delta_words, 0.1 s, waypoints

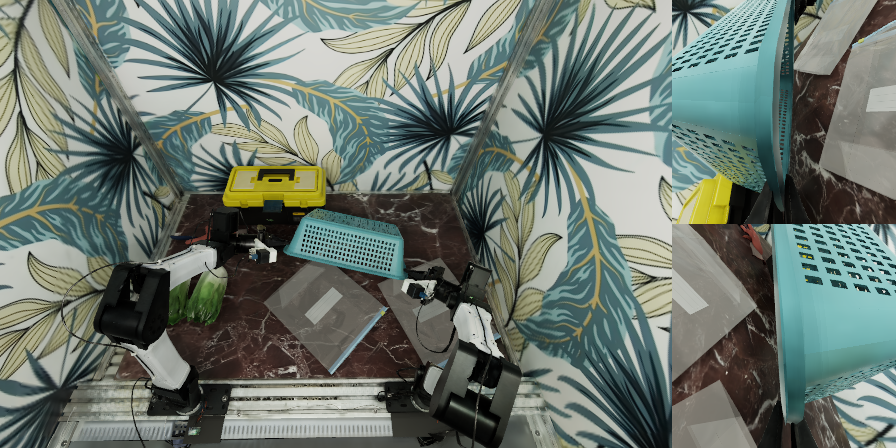R 209 728 399, -73 27 63, 25 -75 61, 8. L -137 713 482, 96 25 14, -11 78 -62, 8. Camera 883, 1 79 62, 100 -1 0

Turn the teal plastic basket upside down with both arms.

R right 3 down 43 away 4 tipaway 16 ccw 1 tipright 8 close 5 L right 2 down 63 away 11 tipaway 16 ccw 1 tipleft 2 close 4
